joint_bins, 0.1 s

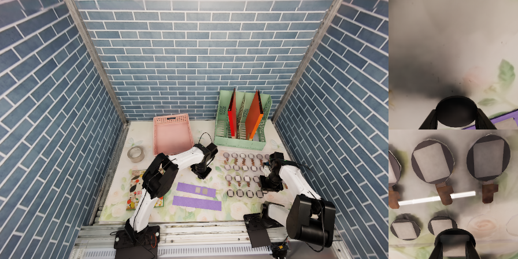R joints -20 63 35 -61 0 -7, 134 -353 55, -2 0 -100, -21 -98 0, 24. L joints -51 125 95 -59 1 -6, 261 -23 31, 0 -2 -100, -72 -70 2, 38. Camera -139 68 891, 66 -8 -75, -11 -99 1

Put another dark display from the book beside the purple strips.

119 130 128 130 128 118 52 128 128 127 129 128 128 96
